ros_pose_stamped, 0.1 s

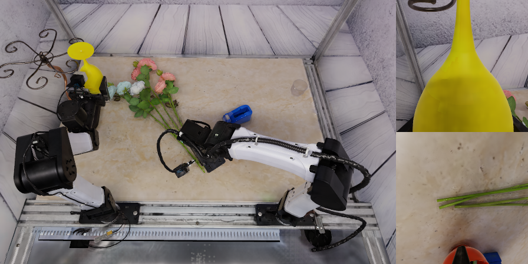R 169 -20 116, 21 12 -97, 81 54 24, 0. L 423 376 216, 100 -1 9, 0 -99 -12, 76. Camera -110 -1 846, 46 0 -89, 1 -100 0
right_pose: {position: {x: 0.1689, y: -0.0197, z: 0.1161}, orientation: {x: 0.467, y: 0.876, z: 0.103, w: 0.063}}
right_gripper: {position: 0.0000}
left_pose: {position: {x: 0.4231, y: 0.3762, z: 0.2159}, orientation: {x: -0.673, y: 0.044, z: -0.738, w: 0.039}}
left_gripper: {position: 0.0758}

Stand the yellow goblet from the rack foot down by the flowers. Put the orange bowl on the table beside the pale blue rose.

right_pose: {position: {x: 0.1664, y: -0.0191, z: 0.1068}, orientation: {x: 0.463, y: 0.880, z: 0.091, w: 0.059}}
left_pose: {position: {x: 0.4240, y: 0.3715, z: 0.2168}, orientation: {x: -0.670, y: 0.047, z: -0.740, w: 0.038}}
left_gripper: {position: 0.0353}
